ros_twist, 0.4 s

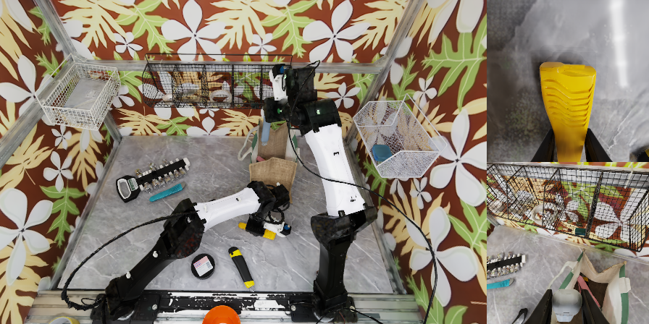R 477 -134 411, 77 33 -54, 33 -94 -10, 26. L 253 -106 17, -2 2 -100, -95 32 2, 27. Camera -120 -56 886, 63 0 -78, 1 -100 0

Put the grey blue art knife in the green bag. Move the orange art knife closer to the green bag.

right_twist: {linear: {x: 0.004, y: -0.001, z: -0.006}, angular: {x: -0.01, y: 0.01, z: -0.01}}
right_gripper: {position: 0.000}
left_twist: {linear: {x: 0.000, y: 0.001, z: 0.001}, angular: {x: 0.00, y: 0.00, z: 0.00}}
left_gripper: {position: 0.000}
